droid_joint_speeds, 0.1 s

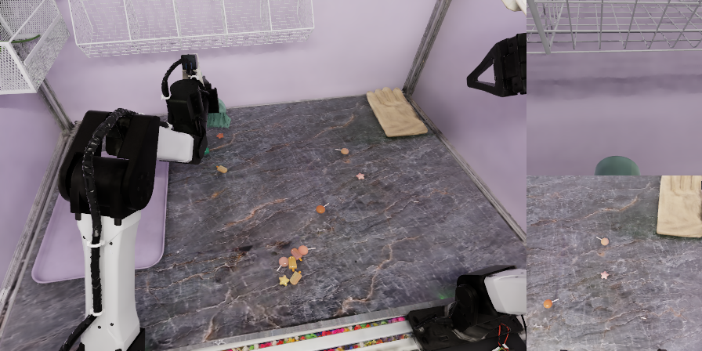R joints 5 64 104 -85 2 -1, 225 -291 388, 70 5 -71, 7 -100 0, 46. L joints -18 127 80 50 -12 1, 609 141 196, 99 -11 3, -11 -99 -1, 19. Camera -112 97 628, 65 -11 -75, -17 -99 0

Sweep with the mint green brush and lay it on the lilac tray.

[0.00, -0.01, 0.04, 0.06, -0.03, -0.07, 0.48, -0.01, 0.19, 0.30, 0.01, 0.04, 0.00, 1.00]
